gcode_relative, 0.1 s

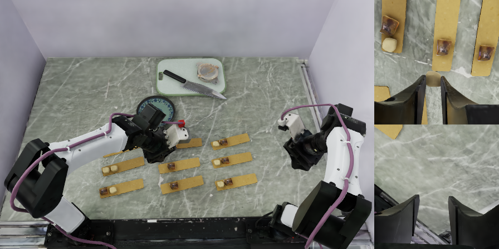R 190 -368 129, 25 29 -92, 74 -67 -1, 40. L 233 60 75, 13 -49 -86, -96 -27 1, 21. Camera -179 6 955, 52 -3 -85, -2 -100 3

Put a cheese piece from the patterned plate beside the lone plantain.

T1 G91 G1 X0.0 Y0.0 Z0.0 A0.0 B0.0 C0.0 S39.6
T2 G91 G1 X-3.0 Y0.2 Z-3.6 A0.0 B0.2 C-0.7 S19.8
